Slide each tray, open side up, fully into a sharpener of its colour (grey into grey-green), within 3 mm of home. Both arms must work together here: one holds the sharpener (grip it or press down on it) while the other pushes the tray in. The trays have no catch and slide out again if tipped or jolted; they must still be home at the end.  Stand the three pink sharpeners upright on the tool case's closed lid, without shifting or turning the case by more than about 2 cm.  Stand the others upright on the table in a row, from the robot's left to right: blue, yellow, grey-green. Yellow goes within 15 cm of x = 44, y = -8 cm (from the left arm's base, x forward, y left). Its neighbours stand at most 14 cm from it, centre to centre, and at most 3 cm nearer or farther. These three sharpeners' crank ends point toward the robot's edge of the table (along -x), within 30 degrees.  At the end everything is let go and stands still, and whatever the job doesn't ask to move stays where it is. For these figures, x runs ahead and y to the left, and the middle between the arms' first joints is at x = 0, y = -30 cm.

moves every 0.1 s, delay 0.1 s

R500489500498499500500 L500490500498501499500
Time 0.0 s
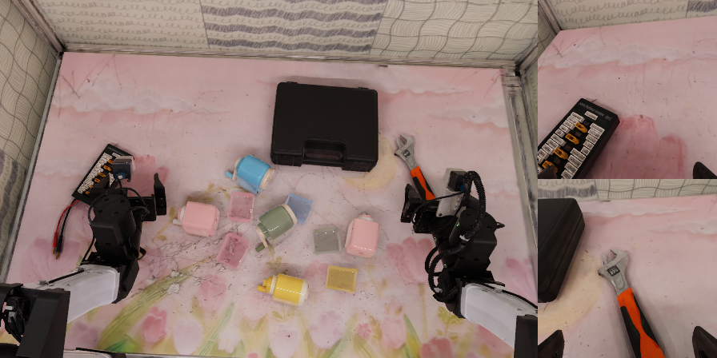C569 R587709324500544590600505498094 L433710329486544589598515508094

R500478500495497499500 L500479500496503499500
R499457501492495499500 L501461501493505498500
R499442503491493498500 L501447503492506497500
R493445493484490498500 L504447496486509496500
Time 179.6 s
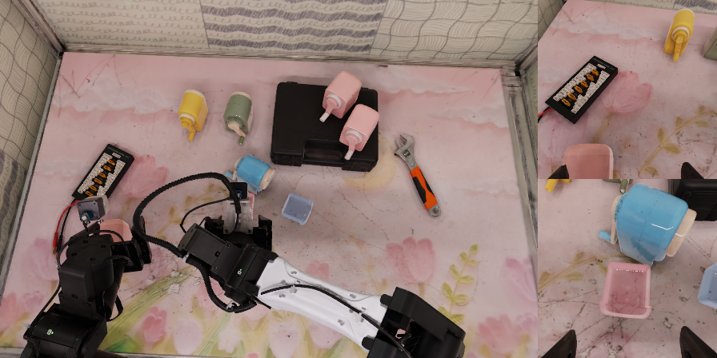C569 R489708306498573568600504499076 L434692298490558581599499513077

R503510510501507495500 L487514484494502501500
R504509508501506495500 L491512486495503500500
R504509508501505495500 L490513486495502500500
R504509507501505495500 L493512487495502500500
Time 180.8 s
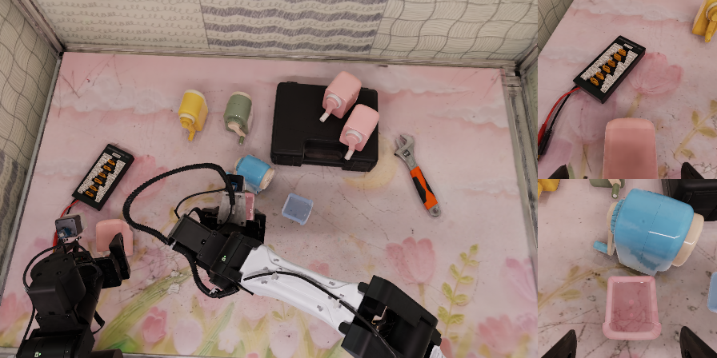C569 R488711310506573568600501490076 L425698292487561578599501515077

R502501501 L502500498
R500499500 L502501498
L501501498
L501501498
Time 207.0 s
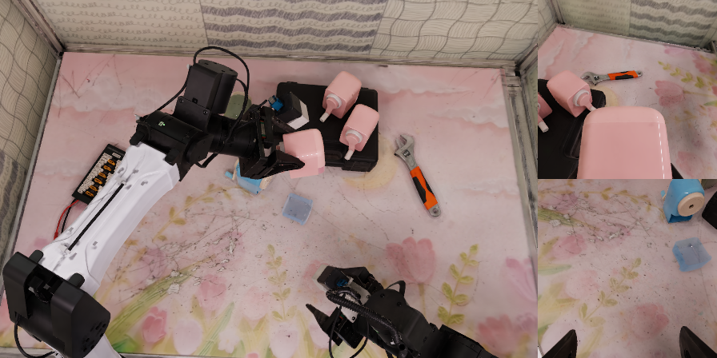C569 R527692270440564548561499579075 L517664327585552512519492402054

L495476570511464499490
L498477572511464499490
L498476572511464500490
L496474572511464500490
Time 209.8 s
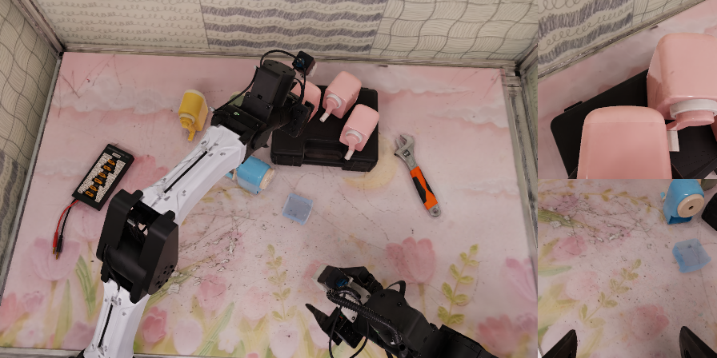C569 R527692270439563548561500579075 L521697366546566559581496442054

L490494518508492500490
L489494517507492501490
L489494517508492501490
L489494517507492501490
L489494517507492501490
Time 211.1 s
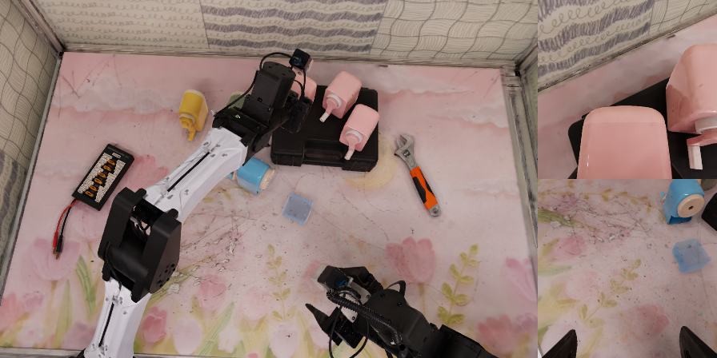C569 R527692270439563548561500579075 L519697370540563566585501447054

L501494502
L502494501
L501494501
L501495501
L501497500
L500498500
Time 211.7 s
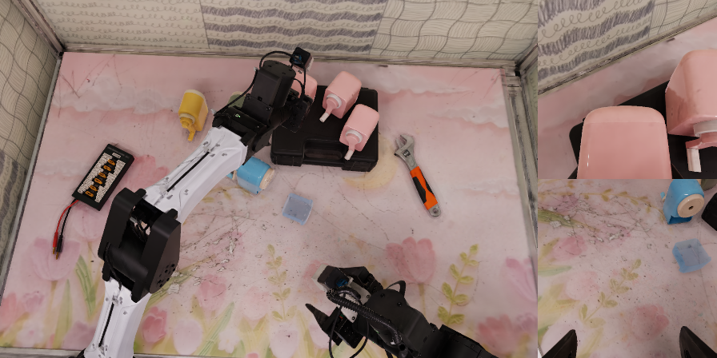C569 R527692270439563548561500579075 L519696370541562567585501447054

hold
hold
R499504509500499499500 L500503500
R498508518499497499500 L500506500
R496513529499495498500 L500508500
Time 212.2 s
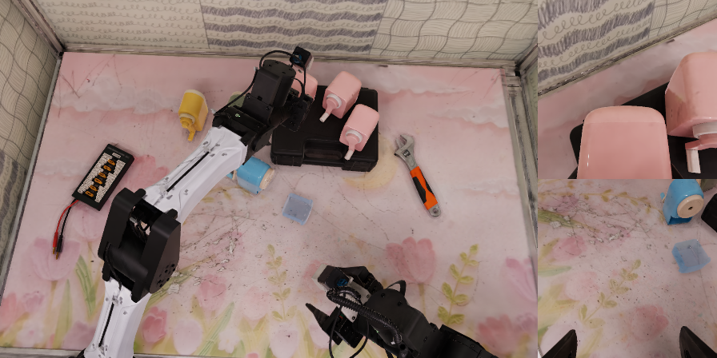C569 R528692272440563549562499578075 L519696371541562567585501447054

R492516534498492498500 L499511499
R489508524500490500500 L499512499
R485501527502488502500 L498514498
R482494533504487504500 L498513497
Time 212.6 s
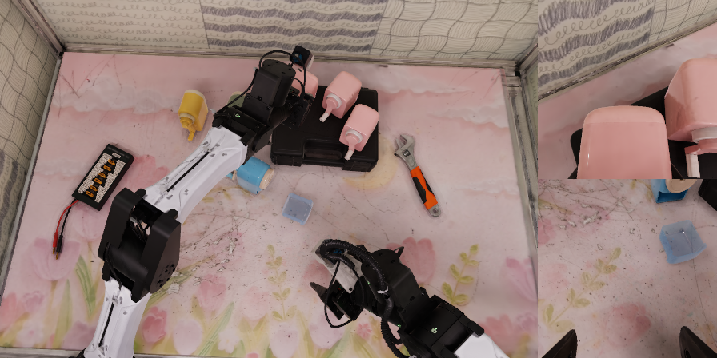C569 R530702280444571543561501579075 L519695371541560568585501447054

R482495534504488504500 L498514497
R485501537503489502500 L498514497
R485503536502488502500 L498515497
R485502534502488502500 L498513497
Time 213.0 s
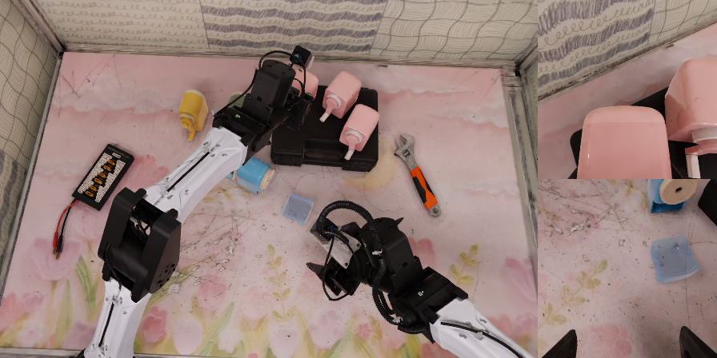C569 R527706292441572538555501584075 L519696371541561568585501447054

R486504536502489501500 L499510498
R487506536502488501500 L499505499
R488505530501490501500 L499504499
R490506527501491501500 L499502499499501500524
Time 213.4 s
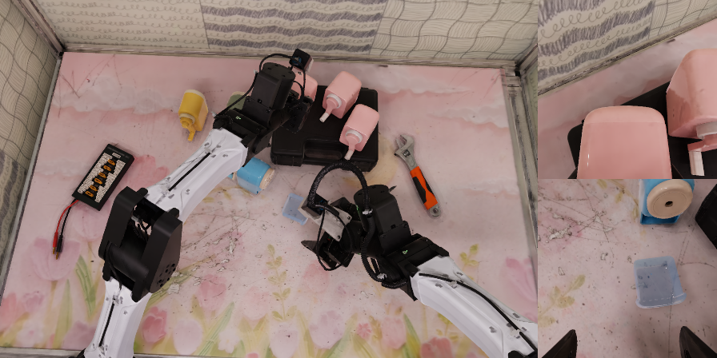C569 R526709303440572534549501587075 L519697371541561568585501447054

R491506523500491500500 L499501499499500500524
R491505521500492500500 L499497498499500500522
R494506516499493500500 L500494498
R497504505498494500500 L496484491
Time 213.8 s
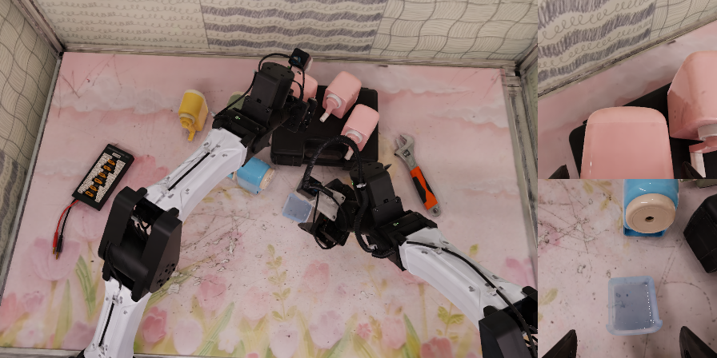C569 R524711313438572532544498590075 L519697371541561568585501448077

R497503500497495500500 L493474485
R497502497497496501500 L488463476
R497502497496497501500 L484450470
R498503497496498501500 L485441470
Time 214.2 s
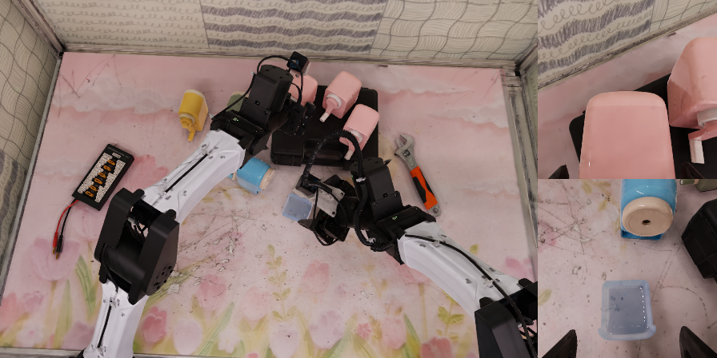C569 R524711313438572531542497591075 L517697368540563566585501447077

R498503498496498500500 L482454467501500499500
R499503498497498500500 L479477461498500501500
R499502499 L479497460496499502500
L480505463496499502517
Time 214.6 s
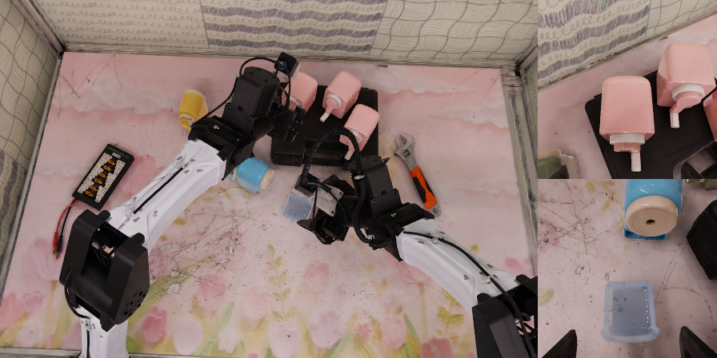C569 R523712313437572528541500591075 L510689357540565565585501447077

L481504466498498501517
L483499468499498501509
L484496470500498500500
L486494474501498500500
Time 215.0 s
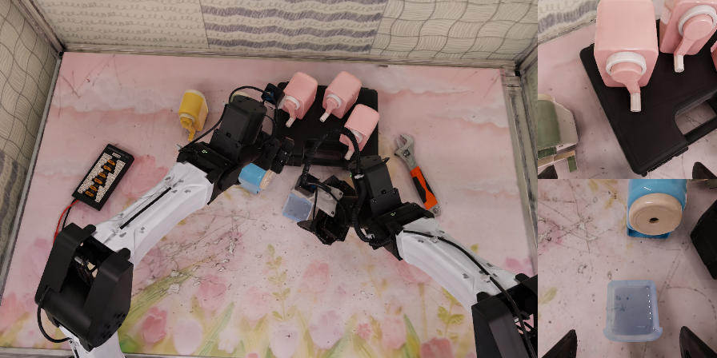C569 R523712312437572527540501592075 L503697346537571560585500448093

L486495475
L490492482502498499500
L492491485502498499500
L495489489
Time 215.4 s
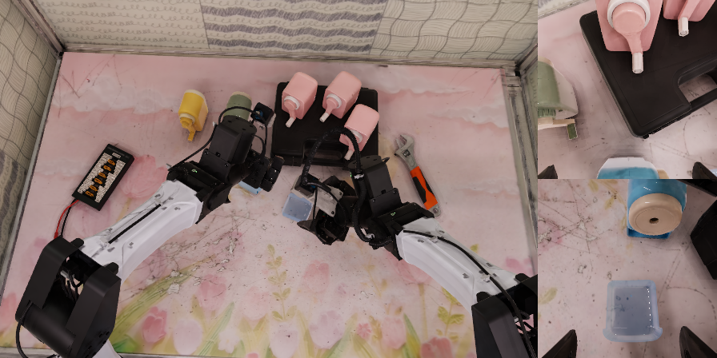C569 R523712312437572527540501592075 L499701340535572559586500449093

L494489488502499500500
L494489489
L495488490
L496487492502499499500
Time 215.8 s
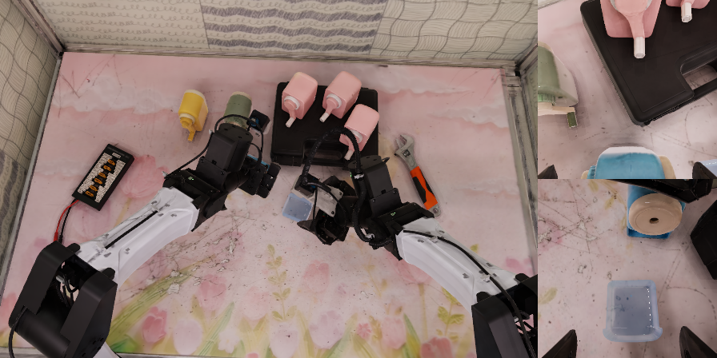C569 R523712312437572527540501592075 L497703337535573559586500449093

L497487493
L497488492502499500500
L496489490
L497488492
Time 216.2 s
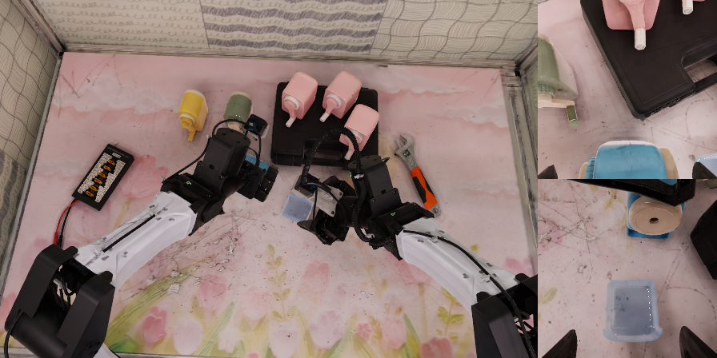C569 R523712312437572527540501592075 L496704336535573559586500449093

L498486495
L499485497
L499485497
L499485497
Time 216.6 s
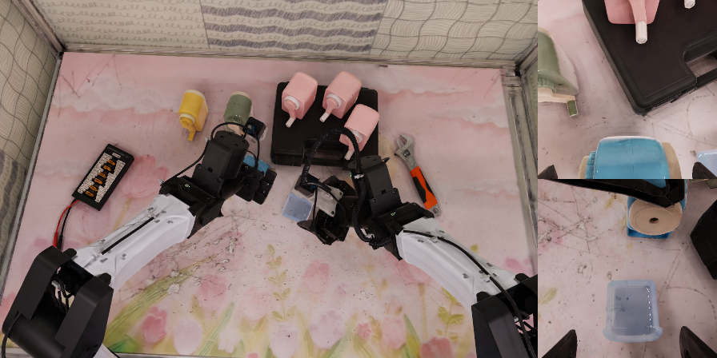C569 R523712312437572527540501592075 L496704335534573559586500450093

L499485497
L499488497
L499494496
L500501496
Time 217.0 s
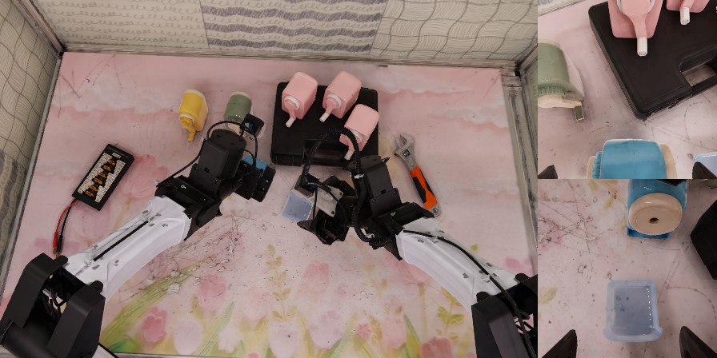C569 R523712312437572527540501592075 L495699335535570562587501451093

L500505496497500501500
L500505497
L500503499
hold
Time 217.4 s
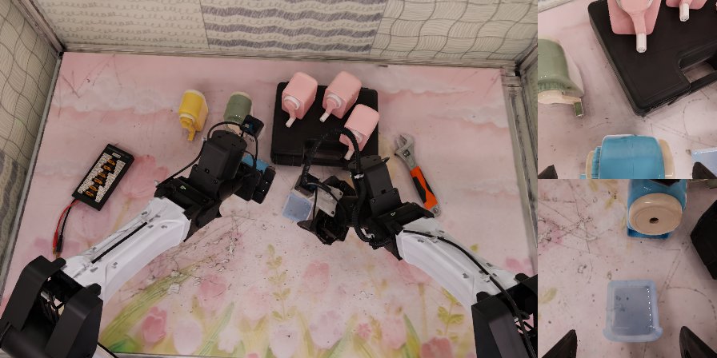C569 R523712312437572527540501592075 L495700334534572561587500451093

hold
hold
hold
hold
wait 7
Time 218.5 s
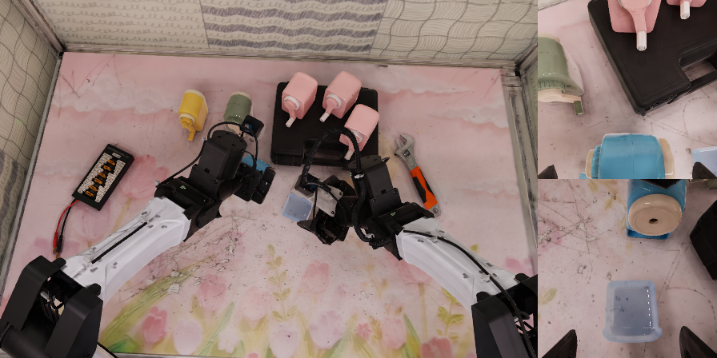C569 R523712313437572527540501592075 L495700334534572561587500451093

hold
L500502500
hold
hold
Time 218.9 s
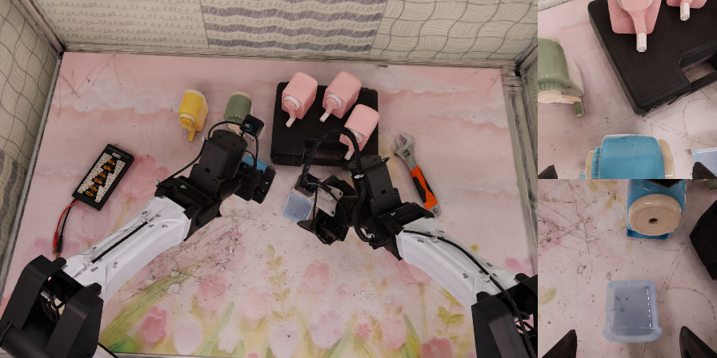C569 R523712313437572527540501592075 L495700334534572560587500451093

R500511502 L501510500
R499522504500501500500 L503519500500501500500
R499530503 L503528500
R501533500 L502534498
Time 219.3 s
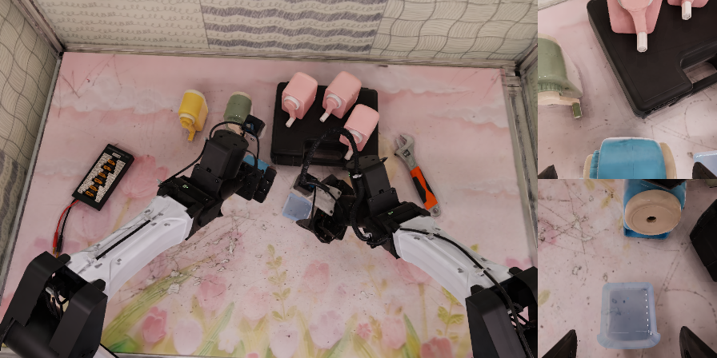C569 R522716314437572528540500592075 L496704335534572561587500451093

R502527497 L501532497
R502520497 L501526498
R501512497 L501519499
R502507497 L501515499
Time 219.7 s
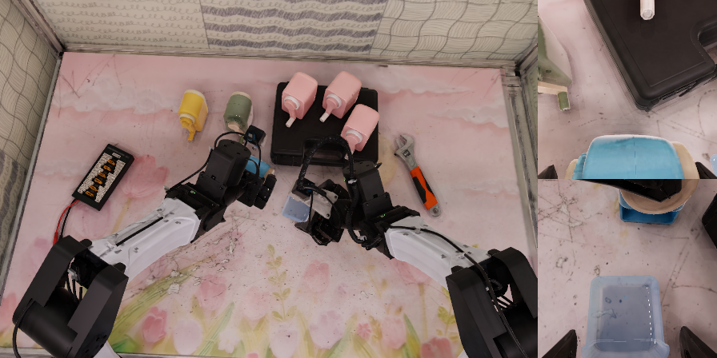C569 R522722315437572528540499591075 L496713335533573560587500451093

R503506495 L501510498
R503507494 L501507498
R504508493 L500505497
R504508493 L500505496
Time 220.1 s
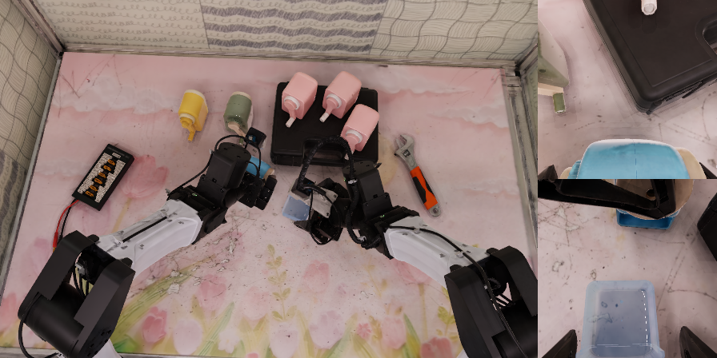C569 R522722315436571529540498591075 L496714335534572561587500451093

R503507493 L499506495
R502504496 L499507495
R501502498499501500460 L499506495
R500501500499501500460 L500503497
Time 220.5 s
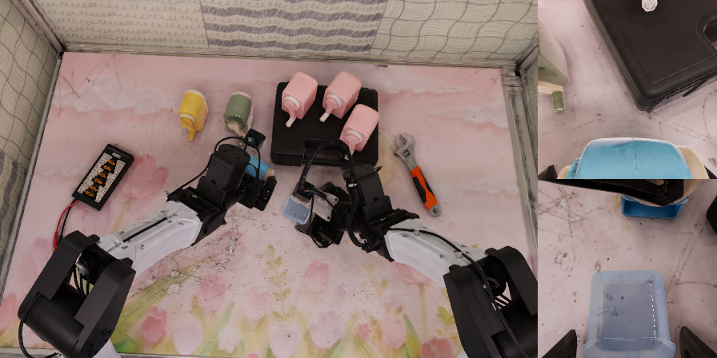C569 R523724313437572528541500591058 L496715334534572561587500451093

R500500500500500500460
R500500500500500500460
R500500500500500500460
R500500500500500500460
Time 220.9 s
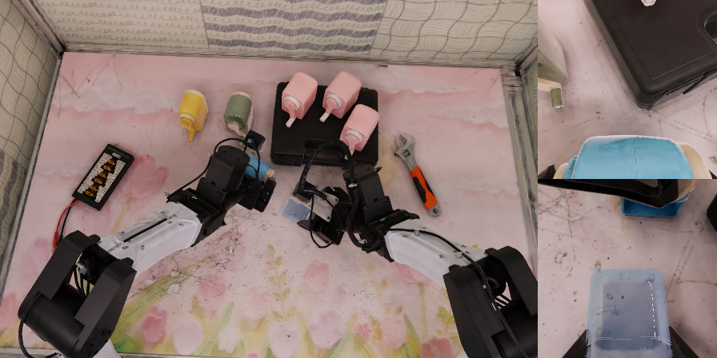C569 R523724313437572528541500591054 L496715334534572560587500451093

L500500500500501500460
L500500500500501500460
L500500500500500500460
L500500500500500500460
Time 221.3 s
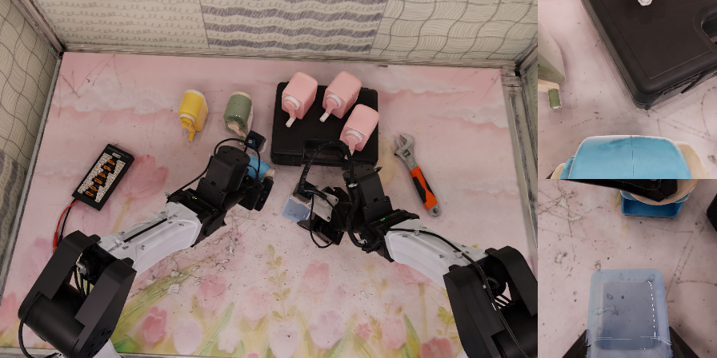C569 R523724313437572528541500591054 L496715334535572560587500450080

L500500500500500500460
R500492500
R500484500
R502472493 L500494500
R504460486500502500490 L500487500
R507456475501504501490 L499480499
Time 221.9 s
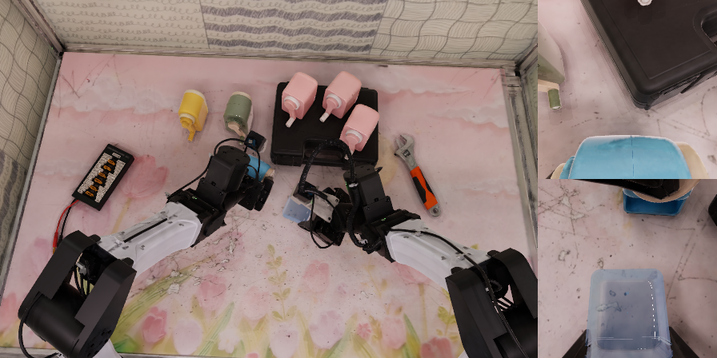C569 R524721312438573528542501591054 L496715334535572560587500450080

R510461466501505501490 L498473497
R512474457499505500490 L498467496500499500490
R508485467498504500490 L499467499
R508486469498504500490 L498468492504496498490
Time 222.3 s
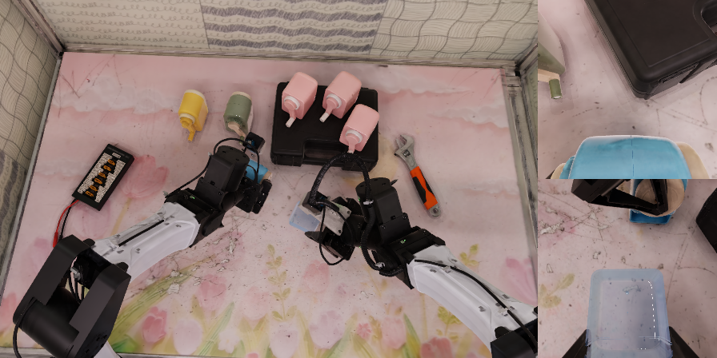C569 R527711302438572532546500589054 L495714332533575557586500450080

R509483468499505500490 L495471484505494498490
R511480460500505500490 L491475475504492498490
R508481470500504500490 L490480482504492498490
R509483471500505500490 L491483487504490498490
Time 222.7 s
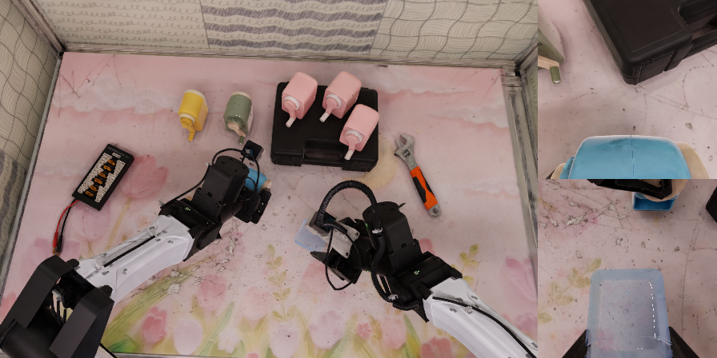C569 R529705291439571535549500587054 L494711324533575558587500451080

R511487468499506500490 L492486488504488499490
R514486458498506499490 L493487484504487499490
R511487469499505500490 L495484490504489498490
R511487471499506500490 L497484499505488498490
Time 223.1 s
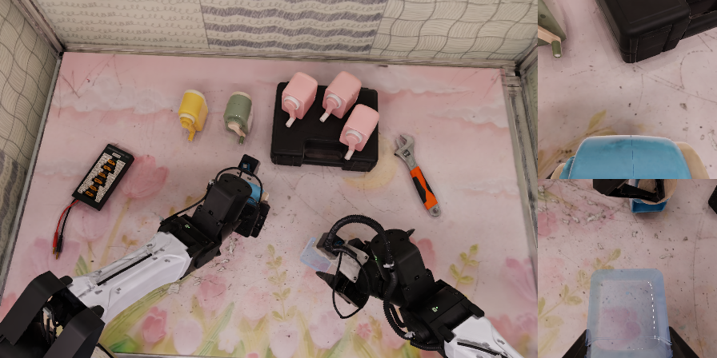C569 R531700281439570538553499585054 L493712317528575559590501456080

R513492469498507498490 L500486506505487498490
R514492465498506498490 L502488507504488498490
R512491474499506499490 L503489508504489498490
R513494480498507498490 L500493510504491499490
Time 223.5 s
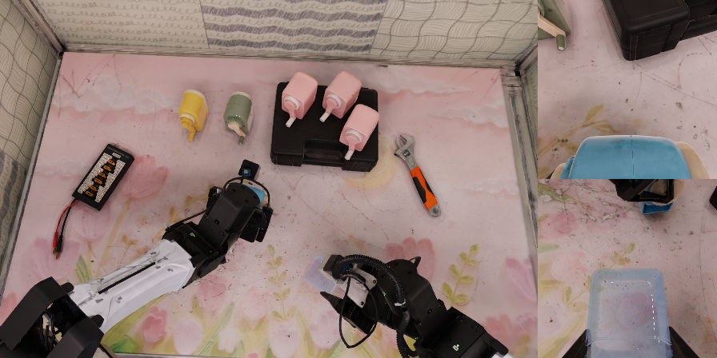C569 R533696272440569541556499583054 L494712316525574562593500463080

R512498482497506497490 L500494511504492499490
R511498483498505498490 L500494510504494499490
R510495487499504499490 L501493511505494498490
R508495489500504500490 L502491511505495498490
